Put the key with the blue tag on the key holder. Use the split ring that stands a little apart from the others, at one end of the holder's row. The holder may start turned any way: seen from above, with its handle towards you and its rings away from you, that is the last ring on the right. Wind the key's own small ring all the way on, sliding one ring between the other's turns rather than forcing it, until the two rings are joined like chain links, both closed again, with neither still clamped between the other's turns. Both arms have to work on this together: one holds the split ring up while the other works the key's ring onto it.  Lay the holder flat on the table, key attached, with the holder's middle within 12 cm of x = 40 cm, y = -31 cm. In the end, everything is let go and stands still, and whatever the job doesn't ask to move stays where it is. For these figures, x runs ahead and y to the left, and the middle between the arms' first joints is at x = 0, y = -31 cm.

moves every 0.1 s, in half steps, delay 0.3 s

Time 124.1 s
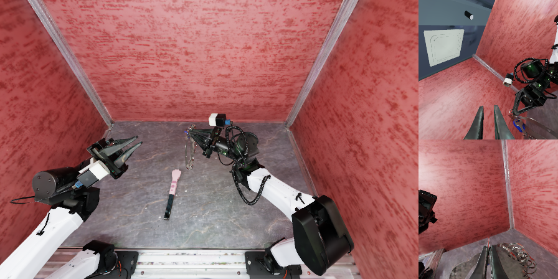C550 R485609351409483537535514593002 L458583318585459532552573456012

R511548558505516479500
R509558552501514477500
R508562550501512477500
R505568557499512474500
R507554546501510480500
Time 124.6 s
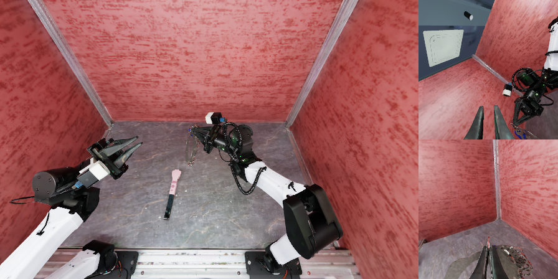C550 R486619362411495545544507589002 L458583318585459532552573456012

R503562539497508478500
R498564536497506478500
R495560535496504481500
R486570529494502480500
R476576521491502480500
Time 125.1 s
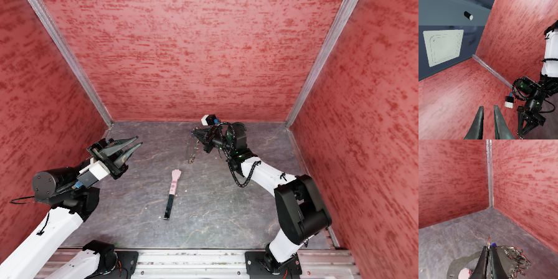C550 R485632371414510550550502586002 L458583318585459532552573456012

R477556513494500485500
R491556497491498480500
R502556482489494474500
R532544468488496472500
R554530458486496473500
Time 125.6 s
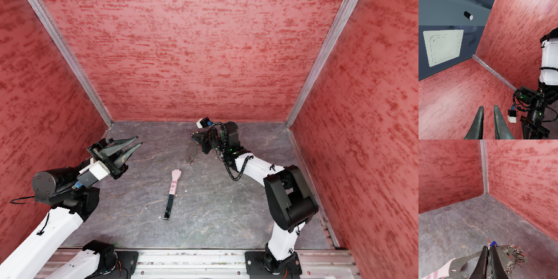C550 R483645377417524551553502585002 L458583318585459532552573456012

R549510459492496481500
R562510452492498481500
R566522447488496479500
R555526453488496482500
R558534450485496479500
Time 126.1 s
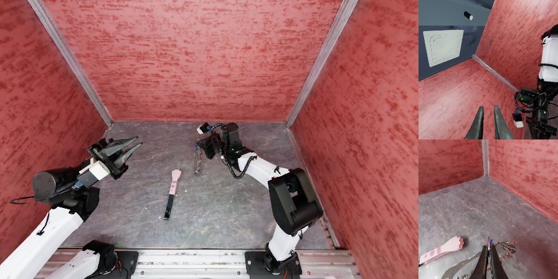C550 R490653372422541548553500585002 L458583318585459532552573456012

R559544445484494477500
R550538449485494481500
R551552448482496481500
R550562449481496479500
R540556453483496483500
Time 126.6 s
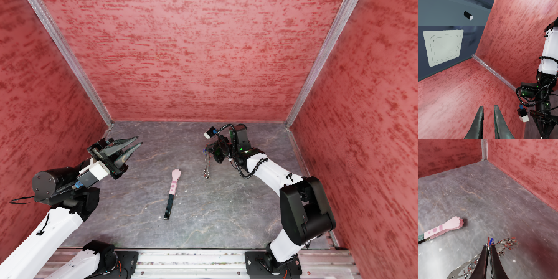C550 R500658366429554545553499585002 L458583318585459532552573456012

R546572451480498478500
R551582448477498474500
R545572452480498478500
R542578452479498476500
R539586454477498474500
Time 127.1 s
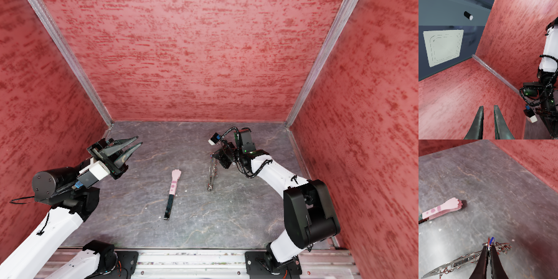C550 R506665363435564541552498586002 L458583318585459532552573456012

R532576458481498479500
R532586461478498479500
R529588465476500480500
R526578470479500483500
R521574471480500485500
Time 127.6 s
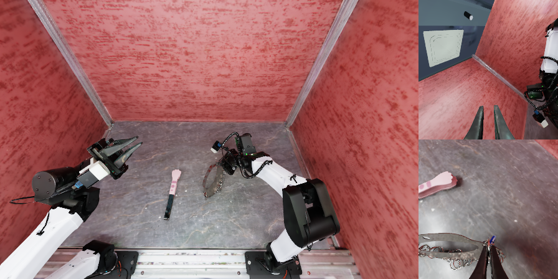C550 R513676358445576536551496586002 L458583318585459532552573456012

R518564470484500487500
R516562470482500488500
R511554470484500491500
R508550470484500491500
R506548469485498493500
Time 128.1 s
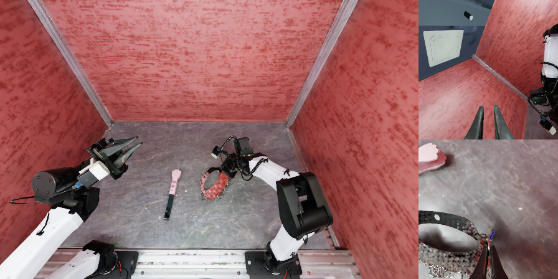C550 R516685358453582532552496585002 L458583318585459532552574456012

R506548469485498493500
R503548469484498494500
R502550467483498492500
R502548467483496492500
R500540468487496495500
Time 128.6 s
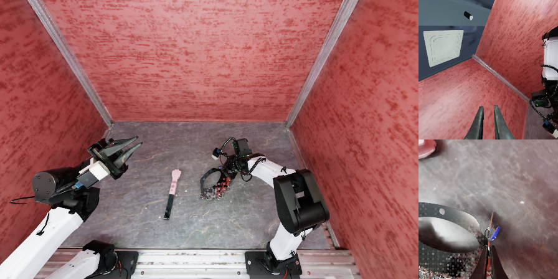C550 R517688358456585531553496585002 L458583318585459532552574456012

R500530471488496496500
R500524471489498498500
R498524472490498500500
R498524472488498501500
R498524472488498501500
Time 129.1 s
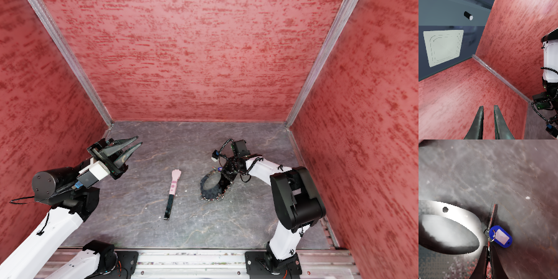C550 R518692357459586529552497585002 L458583318585459532552574456012

R498522472490498500500
R499518477490498500500
R499512484493498500500
R499504491
R500502493
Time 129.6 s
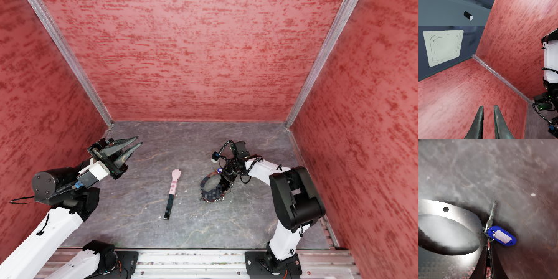C550 R518694356459587527552498585002 L458583318585459532552574456012

R499500496
hold
hold
hold
hold
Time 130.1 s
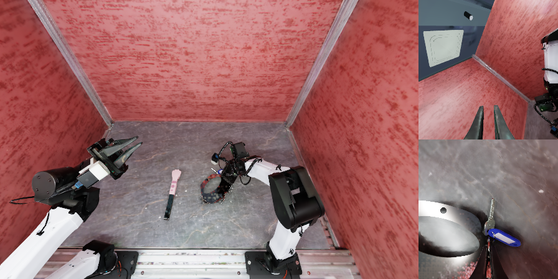C550 R518695354459588524551500586002 L458583318585459532552574456012

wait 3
R485496517
R469492533
R453488552
R442482564
R441480570
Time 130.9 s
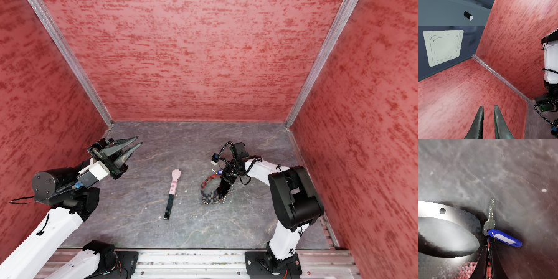C550 R516696354459588523551501586002 L458583318585459532552574456012

R443482573504506499500
R447486571504506499500
R447490571503506498500
R449492567503506498500
R454494561505506497500
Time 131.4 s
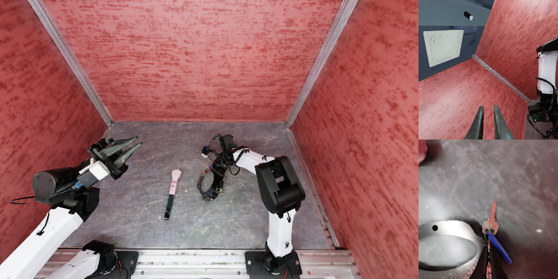C550 R505695365457588521549503587002 L458583318585459532552574456012

R464494549505508497500
R472496541504508495500
R478494539505508497500
R482494537505506497500
R487494531505506497500
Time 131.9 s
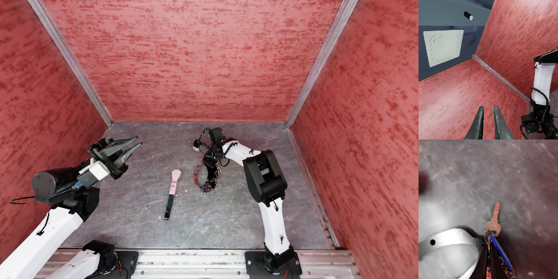C550 R495695375457588521548503587002 L458583318585459532552574456012

R489494530505506497500
R489494527505506497500
R488494528508504497500
R488496528508504497500
R489496527508504497500
